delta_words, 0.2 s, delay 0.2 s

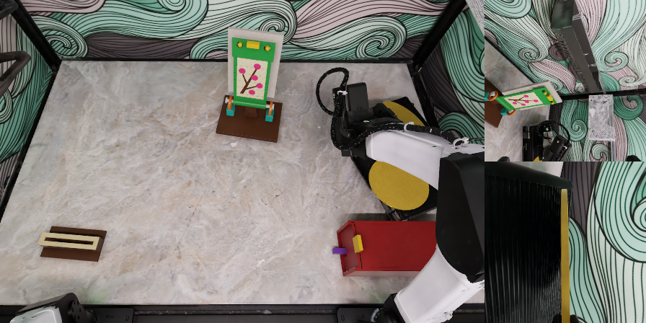R 361 587 414, 78 43 46, 36 -90 23, 4. L -277 255 309, 51 26 82, 35 -93 8, 73. Camera 708, 1 88 47, 100 -1 0

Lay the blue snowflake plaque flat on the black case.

R right 1 up 3 near 2 cw 1 close 4 L tipaway 0 open 1
